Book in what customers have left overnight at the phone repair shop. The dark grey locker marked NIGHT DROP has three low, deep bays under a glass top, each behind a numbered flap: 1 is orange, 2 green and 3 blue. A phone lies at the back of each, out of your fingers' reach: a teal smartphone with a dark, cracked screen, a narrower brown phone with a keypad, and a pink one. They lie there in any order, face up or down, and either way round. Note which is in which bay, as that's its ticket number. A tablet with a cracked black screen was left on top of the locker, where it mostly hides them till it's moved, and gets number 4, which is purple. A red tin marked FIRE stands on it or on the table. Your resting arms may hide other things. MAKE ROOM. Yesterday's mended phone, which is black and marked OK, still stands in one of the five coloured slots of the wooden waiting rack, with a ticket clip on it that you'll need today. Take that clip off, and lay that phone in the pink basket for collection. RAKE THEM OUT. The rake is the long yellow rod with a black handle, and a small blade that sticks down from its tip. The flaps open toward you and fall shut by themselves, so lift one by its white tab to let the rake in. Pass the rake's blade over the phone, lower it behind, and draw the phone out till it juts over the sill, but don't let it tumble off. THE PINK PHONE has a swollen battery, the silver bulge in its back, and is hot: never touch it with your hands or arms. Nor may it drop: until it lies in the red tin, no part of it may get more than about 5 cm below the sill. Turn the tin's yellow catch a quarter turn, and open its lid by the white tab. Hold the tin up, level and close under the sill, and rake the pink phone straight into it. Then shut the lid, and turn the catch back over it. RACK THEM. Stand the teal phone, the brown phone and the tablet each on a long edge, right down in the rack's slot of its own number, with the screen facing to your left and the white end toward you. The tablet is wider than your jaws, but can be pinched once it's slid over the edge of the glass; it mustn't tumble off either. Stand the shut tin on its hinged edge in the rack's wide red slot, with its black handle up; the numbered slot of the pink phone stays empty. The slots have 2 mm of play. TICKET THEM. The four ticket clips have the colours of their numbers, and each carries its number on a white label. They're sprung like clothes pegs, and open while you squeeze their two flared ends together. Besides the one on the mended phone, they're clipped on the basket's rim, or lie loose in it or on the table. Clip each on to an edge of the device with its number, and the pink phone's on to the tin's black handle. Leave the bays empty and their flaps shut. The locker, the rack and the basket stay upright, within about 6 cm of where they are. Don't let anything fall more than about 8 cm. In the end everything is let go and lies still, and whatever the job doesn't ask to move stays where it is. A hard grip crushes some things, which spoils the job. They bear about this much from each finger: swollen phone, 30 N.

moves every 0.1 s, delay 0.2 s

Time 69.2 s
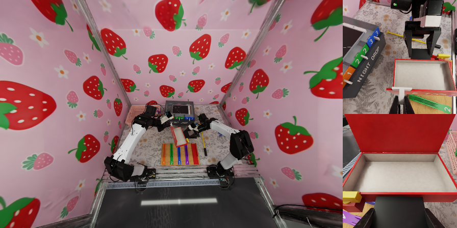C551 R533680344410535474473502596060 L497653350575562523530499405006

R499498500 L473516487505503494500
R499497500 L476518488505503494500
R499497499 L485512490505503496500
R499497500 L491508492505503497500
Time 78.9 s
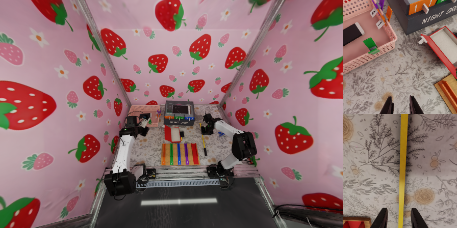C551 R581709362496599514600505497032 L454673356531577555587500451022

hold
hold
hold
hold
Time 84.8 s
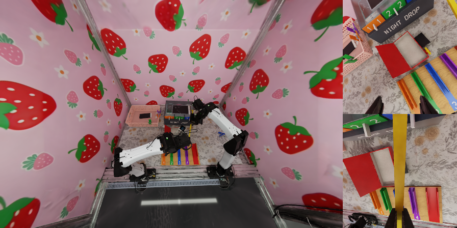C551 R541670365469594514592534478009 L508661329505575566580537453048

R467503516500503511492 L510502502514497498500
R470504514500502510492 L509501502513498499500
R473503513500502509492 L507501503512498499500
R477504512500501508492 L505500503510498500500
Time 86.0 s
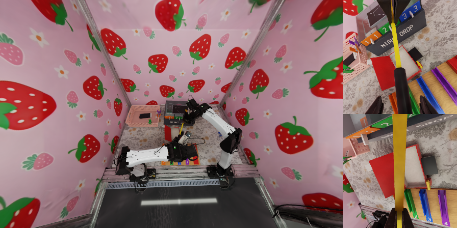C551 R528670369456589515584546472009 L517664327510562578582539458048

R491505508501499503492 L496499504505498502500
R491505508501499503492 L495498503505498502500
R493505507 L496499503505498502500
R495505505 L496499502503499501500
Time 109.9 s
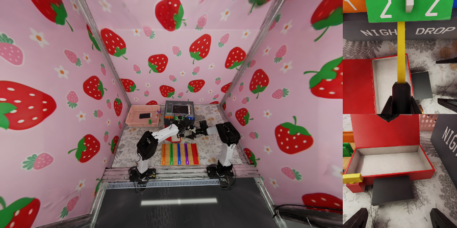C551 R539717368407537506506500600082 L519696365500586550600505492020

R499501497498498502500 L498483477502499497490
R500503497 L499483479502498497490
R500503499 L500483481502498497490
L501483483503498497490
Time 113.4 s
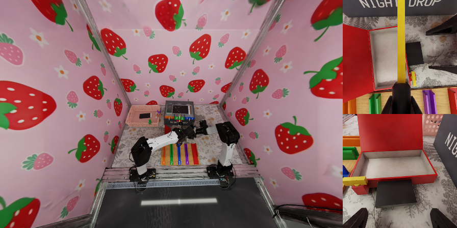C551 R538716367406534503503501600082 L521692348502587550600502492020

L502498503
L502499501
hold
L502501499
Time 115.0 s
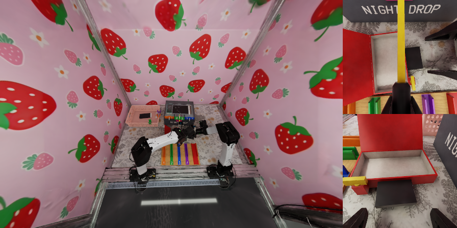C551 R538717367406534503503501600086 L522692350503584553600501493020

R483508496500496500500 L497500501508500500490
R480503497501495500500 L496498501508500499490
R479501498501495500500 L495496501508500499490
R481501498501495500487 L495494501509500499490
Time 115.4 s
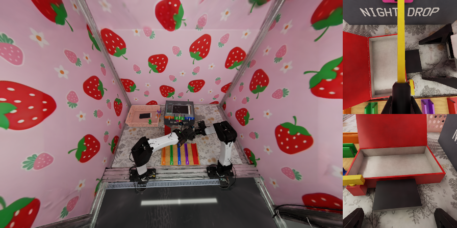C551 R535720367406534499500502600092 L522694351503582557600501493020

R483502497500495500487 L494492501509500499490
R487502497500496500484 L494491501510500499490
R490502496500497500491 L494490502510500499490
R493502494499498499495 L494490502511500500490
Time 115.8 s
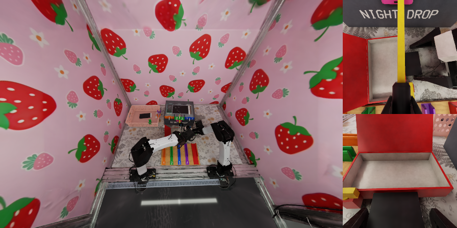C551 R530720367406534496496500600076 L522695351504579561600500494020

R495502495 L494490503511500500490
R496501495 L494490503509500500490
R497501496 L494489502507500500490
R497501496499499500460 L494489501505500500490
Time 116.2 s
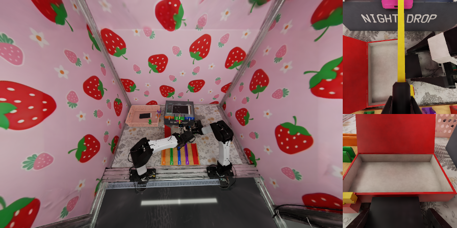C551 R529720367406534495495500600072 L522696352504575566600500493020

R497501496499499500460 L493490500504501501490
R497501496499499500460 L492492499504501501490
R497501496499499500460 L493493498503500501490
R498501497499499500460 L495497498
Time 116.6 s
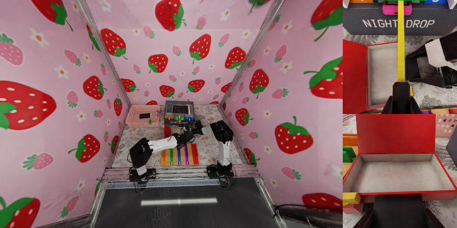C551 R528720367406534495495500600060 L522693352505572569600499493020

R499498497 L497501499
R500495498 L497503499
R500492498 L497503499
R501489498 L497503499
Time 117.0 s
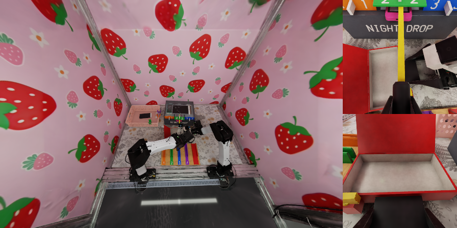C551 R528720366406535495494500600060 L522692352506571571600499493020

R500486499 L497503499
R500486499 L497503499
R500487499 L497503499
R500487500 L498503499
R500487500 L499503498
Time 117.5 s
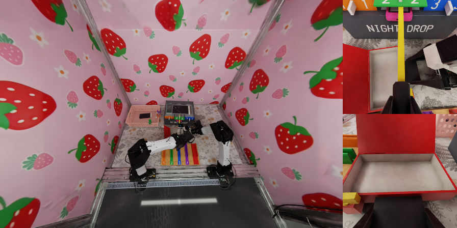C551 R528720366406535494494502600060 L521692352505571571600500493020

R500489501 L499502498
R500491502 L499503499
R499492502503499502490 L500502499
R499493503503499502490 L501502498
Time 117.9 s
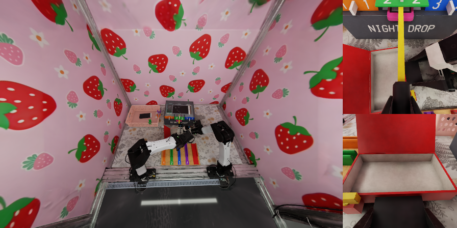C551 R528719365407536493495504600060 L521692352504570571600500493020

R499494503503499502490 L501502498
R499495502503499502490 L501502498
R499495502 L501502499
R499496502 L501502499
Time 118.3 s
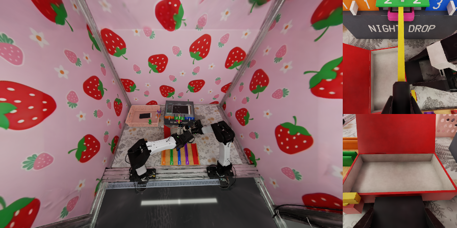C551 R528718365407536494495504600060 L521692352504570571600500494020

R499496502 L501502499
R500497501 L501502498
R500497500 L501502499
L500502499
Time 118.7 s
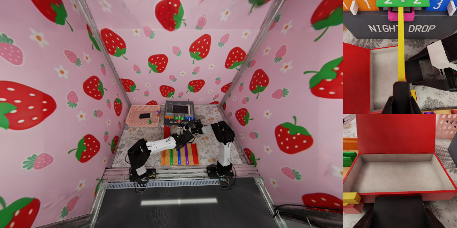C551 R528718366407536494494502600060 L521692352504570571600500494020

L501502499
L501502498
L501502499
L501502499
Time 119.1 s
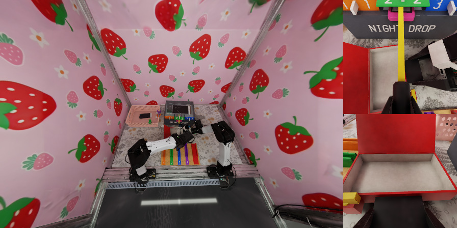C551 R528717366406535494494501600060 L521692352504570571600500494020

hold
L501501499
R513485505499506500490 L501502499
R525470510500511500490
R528466512499511500490
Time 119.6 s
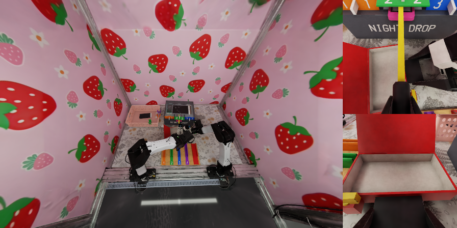C551 R528716366406534494494501600060 L521692352504571571600500494020

R525474512497510500490
R514491509494506498490
R507502506491504498490
R503504504492502498490
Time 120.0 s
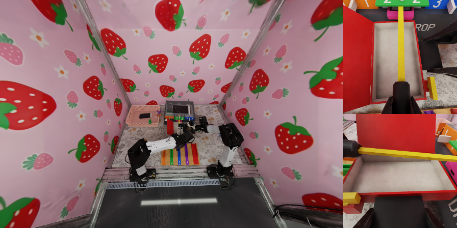C551 R536703371405532505504495600060 L521692352505571570600500494020

R501505503494502498490
R501507501495502498490
R501508501495502498490
R501507501495502498490
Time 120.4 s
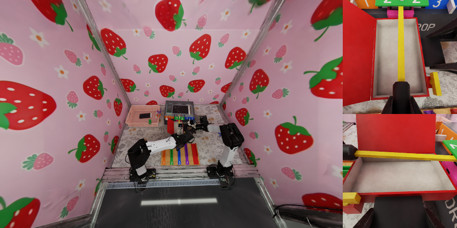C551 R536703372406532505504497600060 L521692352505571570600500494020

R501507501495502498490
R501507501496501498490
R501506502497501499490
R501506502
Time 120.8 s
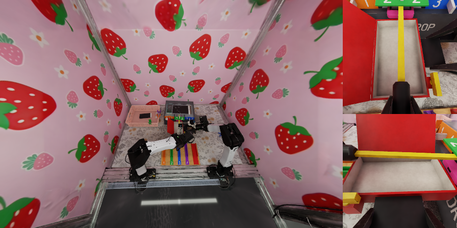C551 R536703372406533504504500600060 L521692352505571570600500494020

R501507501
R501507501
R501506501
R501503501
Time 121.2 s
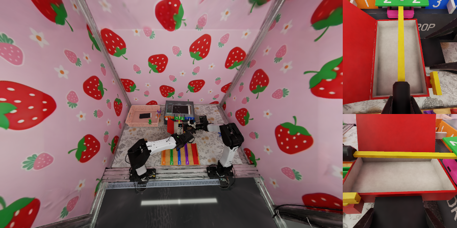C551 R536703372406533504505501600060 L521692352505571570600500494020

R501501501
hold
hold
R504500504502503501490 L498502499498501501490
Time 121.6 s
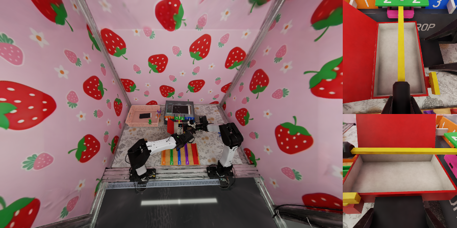C551 R536704372406534504505502600060 L521692352505571570600500494020

R507499508503506502490 L496503498496501503490
R506499508503506502490 L494504497493501504490
R504499506502504502490 L493503496491501505490
R500497504 L495500500490500504490
R500498501 L497500501489500503490
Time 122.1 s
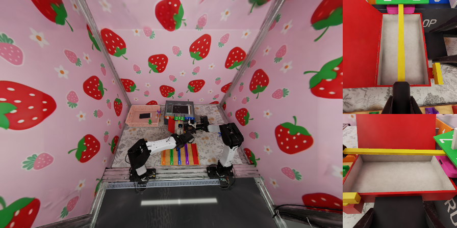C551 R538704374406532509510500599060 L520693351504574568600501493020

L498502501490500503490
L498505499490501503490
L497506494490501504490
L496507489490501504490
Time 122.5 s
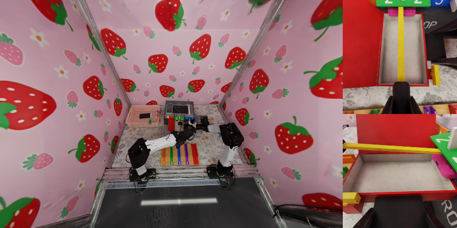C551 R538704375406532510510500599060 L520690353504577564600500494020

L495507486490501505490
L494507483489501505490
L494507480490501504490
L493508477490501504490
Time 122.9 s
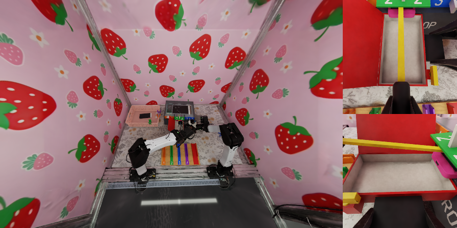C551 R538704375406531510511500599060 L520688353504578562600500494020

L493509472490501504490
L491509469490501504490
L491508467491501504490
L490508467491501504490
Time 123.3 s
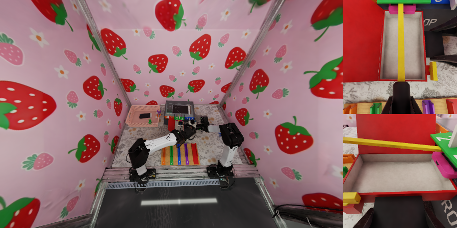C551 R538704375406531510511500599060 L520688350503579561600501494020

R500498501 L489509468491501504490
R500498501 L489509469491500504490
L488509469492500504490
L488509468492500504490
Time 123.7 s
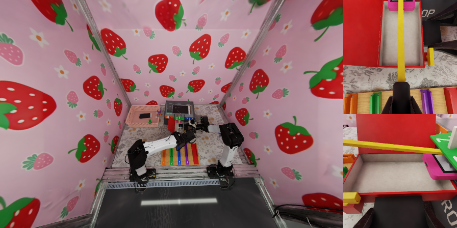C551 R538704375406531510511500599060 L520688344503580559600501493020

R500498500 L487509468492500504490
R500497500 L487508469492500504490
R500497501 L487508470492500505490
R500497501 L487508471492500505490
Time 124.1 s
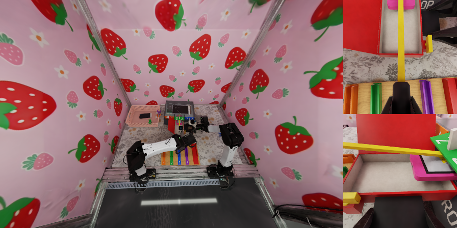C551 R538704375406531510511500599060 L520688338504581558600500493020

R500497500 L487508471492500505490
R500496500 L486508471492500504490
R500496500 L486508470492500504490
R500496500 L486508470492499505490
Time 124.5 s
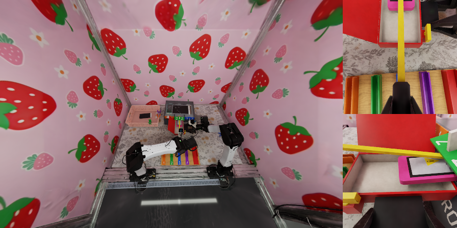C551 R538704375406531510511500599060 L520688332504582557600500493020

R500497500 L487508471493499505490
R500497500 L487507473494499504490
R499497501 L488507475494499504490
R499496501 L488506476495499503490
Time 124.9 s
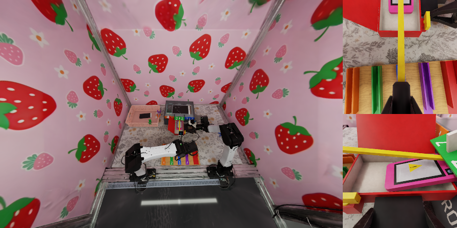C551 R538704375406531510511500599060 L520688326504582556600500492020

R499496501 L488505477495499503490
R499497501 L488505478496499503490
R499497501 L489505482496499503490
R499498501 L489503487497499503490
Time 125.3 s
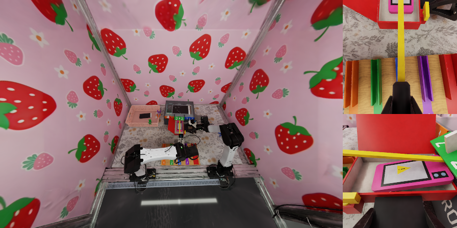C551 R538704375406532510511501599060 L520689321504583556600500492020

R499497501 L490500493498499502490
R499498501 L491499496
R499498501 L491499496
R499498501 L493500494503499501490
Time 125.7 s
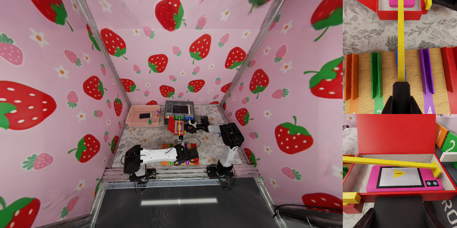C551 R538704375406532510511501599060 L519690319504584554600501492020

R499498501 L494501492507499500490
R499498501 L497501492511499499490
R499498501 L500499496514498497490
R499498501 L500496502512498497490
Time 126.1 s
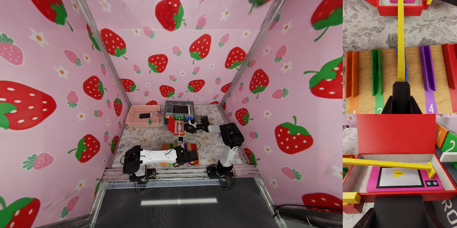C551 R538704375406532510511501599060 L519692316504583556600502491020

R500498501 L499494505509497497490
R500498501 L498494506507497498490
L498494505505498499490
L497495504504499500490
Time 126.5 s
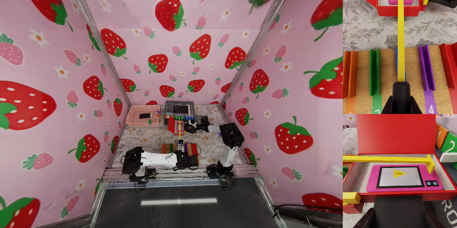C551 R538703375406532510511501599060 L519692315506578562600499492020

L497496504504499501490
L497496503503499501490
L497497502
L498499500
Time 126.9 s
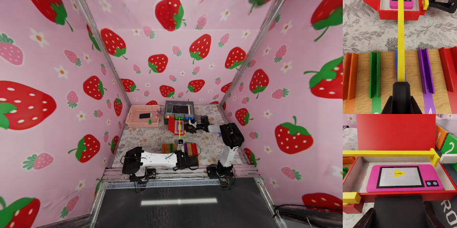C551 R538703375406531510511500599060 L519691316505577564600499493020

L498499500
hold
hold
hold
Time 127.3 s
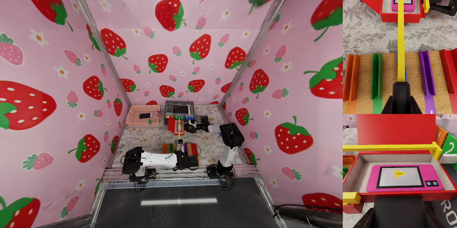C551 R538703375406531510511500599060 L519691316504576565600500493020

hold
hold
R497508492 L497496498
R495515483 L492493495
R483522482499498499490 L488490493
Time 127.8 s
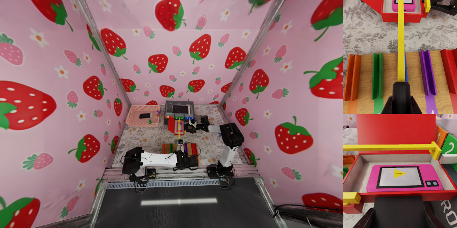C551 R538703375405531510511499599060 L518691316504576565600500493020

R471528481496497498490 L486490493
R474526484494497498490 L488496495
R472535486491497497490 L488498496
R472542488489498496490 L487498495
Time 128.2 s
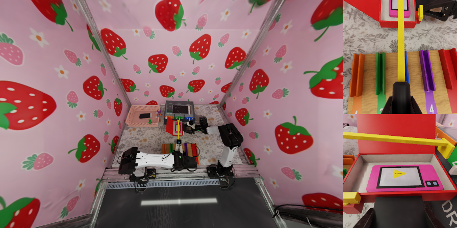C551 R530703372404528509507490599060 L516686314506576565600498493020

R478539491489499496490 L488499496
R477538490490498496490 L491500497
R479537493491499497490 L494502499
R486538495492500497490 L486504500
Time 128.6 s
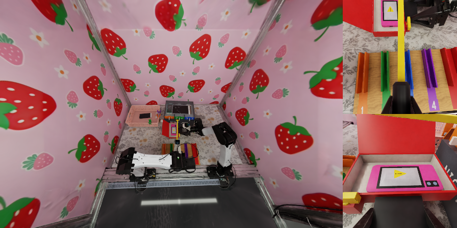C551 R522709369404529505503493600060 L513685313506576565600498493020

R492542493491500497490 L476504501499500502490
R499537492491501496490 L468504502498500502490
R501531493492501496490 L467502502
R501525493492501496490 L468504502497501502490
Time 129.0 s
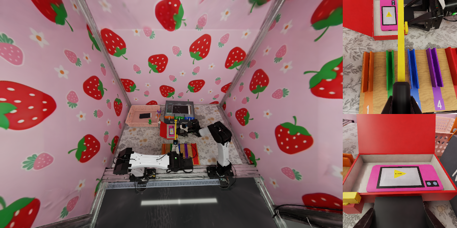C551 R518715370404529503502494600060 L507685312506576565600498493020

R501523493492501496490 L467506502496501504490
R502524492492501496522 L467509501495502504490
R502525491491501496522 L469512500495502504490
R511523491491503496520 L477517498495502504490
